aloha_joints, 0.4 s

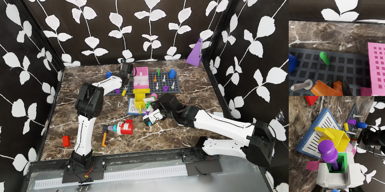R joints 48 60 39 -16 11 -84, 237 -72 170, 63 46 -62, 48 40 78, 31. L joints -28 130 97 -10 -23 -22, 552 78 77, 76 2 -65, 5 -100 2, 13. Camera -160 3 880, 55 -4 -84, -9 -100 -1
[-0.497, 2.272, 1.690, -0.182, -0.399, -0.380, 0.15, 0.837, 1.051, 0.677, -0.284, 0.193, -1.470, 0.34]

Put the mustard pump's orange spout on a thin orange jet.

[-0.497, 2.280, 1.694, -0.185, -0.400, -0.381, 0.00, 0.837, 1.051, 0.677, -0.284, 0.193, -1.470, 0.00]
